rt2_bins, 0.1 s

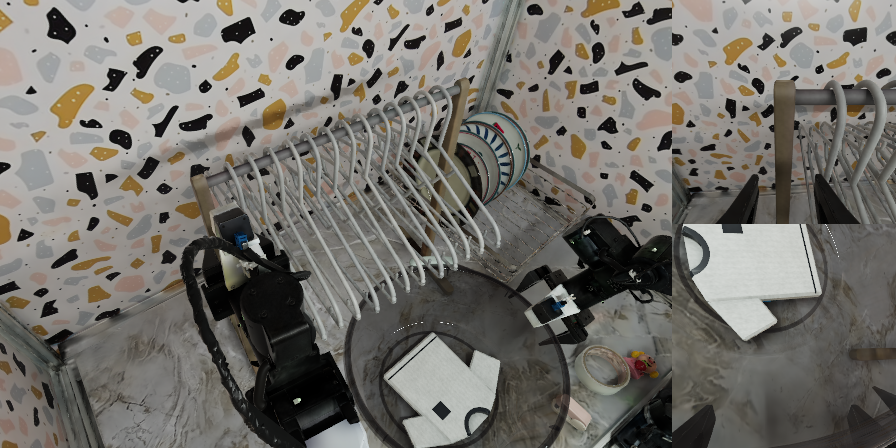R 259 -199 113, 29 51 -81, 96 -12 27, 93. L 504 252 413, 100 -8 -2, -8 -100 0, 40. Camera 134 338 870, 52 -37 -77, -56 -83 1

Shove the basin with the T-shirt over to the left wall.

0 130 144 128 128 127 128 0 136 127 128 128 128 128 156
